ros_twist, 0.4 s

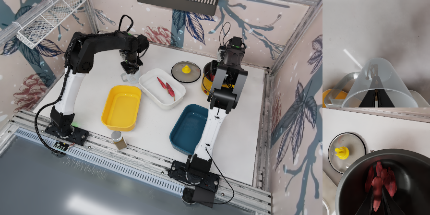R 520 -277 97, 37 25 -90, 27 -95 -15, 18. L 424 158 43, 9 14 -99, 79 -61 -1, 4. Camera -252 -246 842, 53 18 -83, 33 -94 0

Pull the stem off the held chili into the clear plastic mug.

right_twist: {linear: {x: 0.000, y: 0.000, z: 0.000}, angular: {x: 0.00, y: 0.00, z: 0.00}}
right_gripper: {position: 0.016}
left_twist: {linear: {x: -0.001, y: 0.000, z: 0.001}, angular: {x: 0.00, y: 0.00, z: 0.00}}
left_gripper: {position: 0.001}
